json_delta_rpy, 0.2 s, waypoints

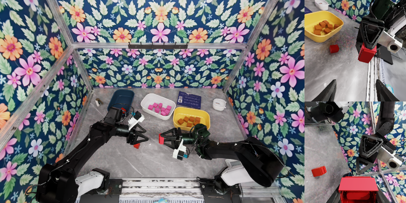R 179 -5 201, -1 100 0, 27 0 96, 47. L 194 87 211, 0 -92 -40, -89 -19 43, 66. Camera -152 50 875, 65 0 -76, 0 -100 0

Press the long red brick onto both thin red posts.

{"right": {"grip": 0.01}, "left": {"position": {"x": -3.9, "y": -15.5, "z": 14.1}, "rotation": {"roll": -2.5, "pitch": -8.9, "yaw": -7.9}}}
